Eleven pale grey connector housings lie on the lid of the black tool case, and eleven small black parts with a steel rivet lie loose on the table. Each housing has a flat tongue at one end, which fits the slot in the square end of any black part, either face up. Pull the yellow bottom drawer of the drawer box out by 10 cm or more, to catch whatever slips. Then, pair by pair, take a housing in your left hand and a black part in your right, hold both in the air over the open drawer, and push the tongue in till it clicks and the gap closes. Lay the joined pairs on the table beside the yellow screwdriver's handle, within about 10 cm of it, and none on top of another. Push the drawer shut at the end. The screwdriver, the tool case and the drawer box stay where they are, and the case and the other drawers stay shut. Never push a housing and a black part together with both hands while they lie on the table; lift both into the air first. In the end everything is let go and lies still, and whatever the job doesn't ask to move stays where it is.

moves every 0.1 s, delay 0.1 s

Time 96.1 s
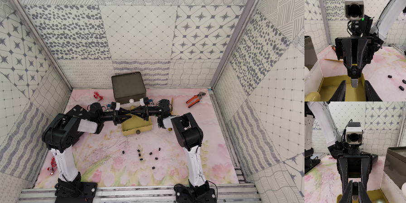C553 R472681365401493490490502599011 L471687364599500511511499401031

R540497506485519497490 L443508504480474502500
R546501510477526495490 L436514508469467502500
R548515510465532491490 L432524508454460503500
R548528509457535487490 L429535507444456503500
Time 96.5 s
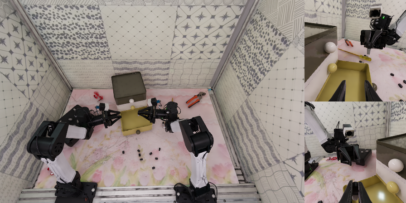C553 R484680364400497509508518598011 L453687365593506536537484408031

R549537504453536483490 L428538504440454502500
R550543500451535481490 L428541500439454501500
R552546494452534478490 L429541499440455500500
R553549489452532477490 L429534501443456500500
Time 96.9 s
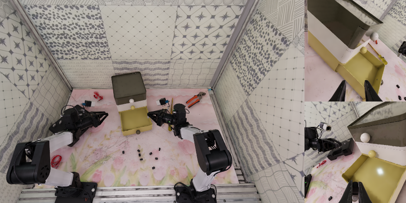C553 R498684364411521539545548575011 L431690368569531566571451449031

R553549485454530475490 L429527504446457501500
R553544484456528474490 L430525501448459502500
R551535487459525472490 L432526500447461504500
R551528488462523471490 L433531497446462504500
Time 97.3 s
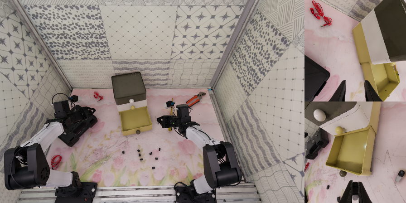C553 R513695361434559546575556536011 L410690375539561569581442506031

R549527490465519470490 L435531495445464506500
R547532491465517470490 L436528493446466507500
R545540492466514472490 L438526499451468508500
R543541493469513474490 L441526503455471509500
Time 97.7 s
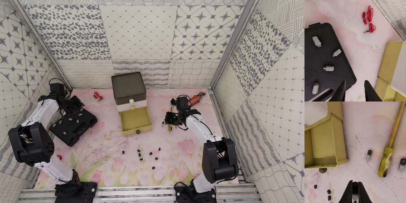C553 R525699362462586534592538507011 L389692384514588546574460554031

R540542491473511476490 L450531501462475509500
R538542490475509478490 L458534500467479509500
R533541489479507482490 L474534486472485506500
R529540491482506485490 L485530479476489505500
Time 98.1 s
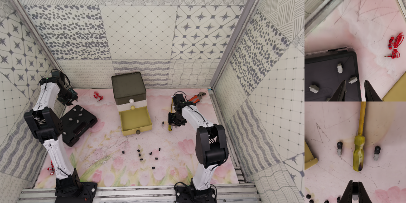C553 R535711361486598513598515492011 L374698395498597523562483577031

R522536493486505489490 L494523472481493502500
R516532497490504492490 L496515477486495501500
R510527500494503495490 L498512484490497500500
R507523502497503497490 L498512487491497500500
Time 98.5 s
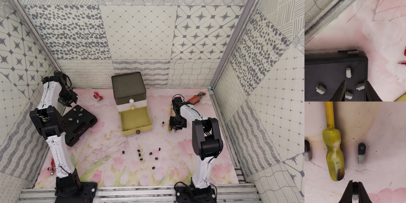C553 R541721358497600501599503488011 L372702392494599512558494581031

R505520502498503499490 L498512489492497500500
R505519500497503499490 L498512489492498500500
R504518498496503499490 L499513490493498500500
R504516497496503499490 L499509493495499500500
